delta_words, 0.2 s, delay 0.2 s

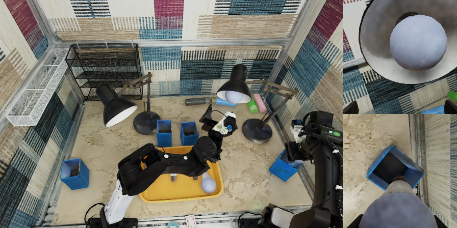R 491 670 372, 29 92 28, 96 -28 -6, 64. L 194 574 508, 28 -32 90, 94 31 -18, 86. Camera 886, 0 76 65, 100 0 0

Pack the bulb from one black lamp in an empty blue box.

R left 4 up 7 near 1 tipaway 1 tipleft 1 close 11 L right 19 up 19 near 12 tipaway 5 cw 2 tipright 4 open 1
